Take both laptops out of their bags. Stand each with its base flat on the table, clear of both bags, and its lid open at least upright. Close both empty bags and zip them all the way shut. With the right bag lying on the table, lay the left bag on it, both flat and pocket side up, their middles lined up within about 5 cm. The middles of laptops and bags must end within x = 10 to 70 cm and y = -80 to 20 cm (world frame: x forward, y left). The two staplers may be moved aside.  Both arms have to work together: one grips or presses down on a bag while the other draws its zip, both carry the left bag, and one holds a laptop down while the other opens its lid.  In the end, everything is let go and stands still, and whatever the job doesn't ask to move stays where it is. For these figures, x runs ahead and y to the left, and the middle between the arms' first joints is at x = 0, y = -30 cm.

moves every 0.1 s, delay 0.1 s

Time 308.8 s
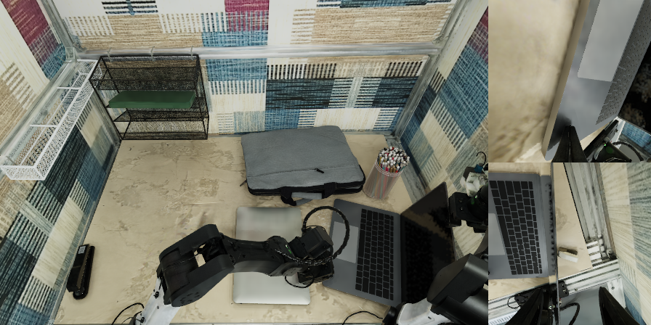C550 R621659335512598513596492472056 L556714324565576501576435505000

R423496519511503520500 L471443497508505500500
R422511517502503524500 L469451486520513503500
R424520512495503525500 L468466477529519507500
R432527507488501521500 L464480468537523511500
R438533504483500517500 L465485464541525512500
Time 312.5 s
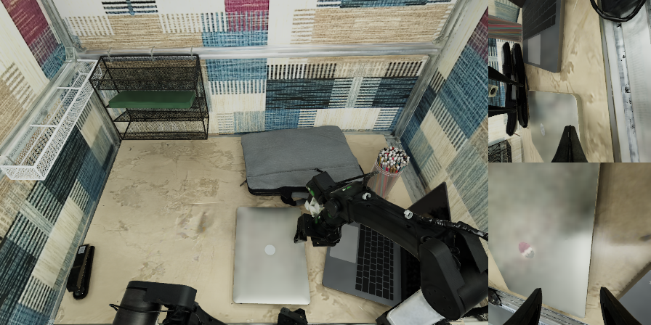C550 R540705343466594497594533495056 L532707299545558568489579439000

R497523507503498504500
R495519507503498503500
R494517507502497502500
R494517505
R491514503
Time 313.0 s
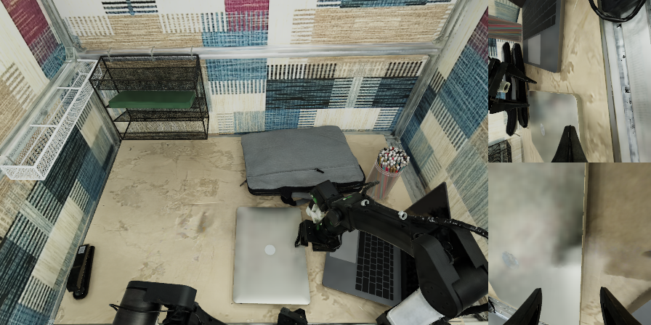C550 R540711344463593500593537496056 L532707299545558568489579439000

R488510501
R486507501
R486506500
R486505501
R487504502
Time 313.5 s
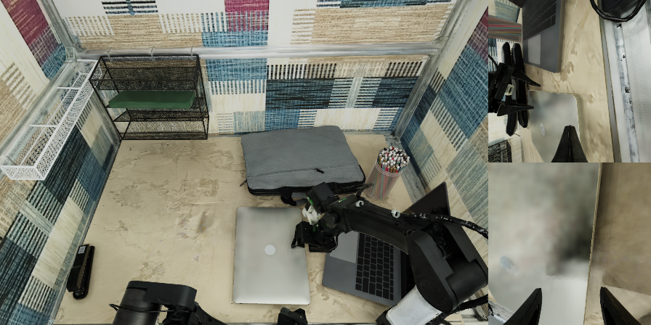C550 R537713344463593500593537497056 L532707299545558568489579439000

R486503503
R486502505
R485502505
R486502505
R489503505
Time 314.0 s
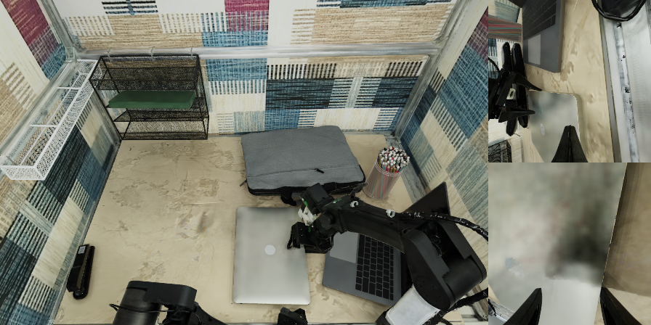C550 R534713344463593499593537497056 L532707299545558568489579439000

R490502505
R490501505
R490501505
R491501505
R491501505
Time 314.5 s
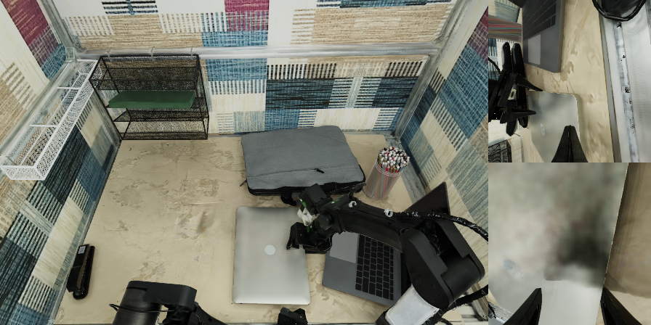C550 R534714344464593499593536496056 L532707299545558568489579439000

R491500505
R491499504
R492499504502499502500
R492499504502499503500
R492499504502499503500
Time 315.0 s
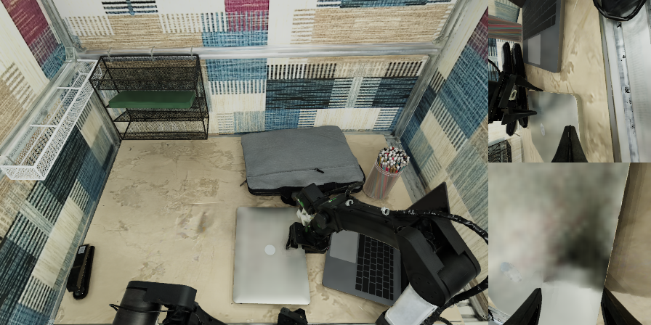C550 R534714344467594498594533496056 L532707299545558568489579439000

R492499504502499503500
R492499504502499503500
R492499504502499504500
R492499504501499504500
R492499504501499504500
R492499504501499504500
R492499504502499504500
R492499504502499504500
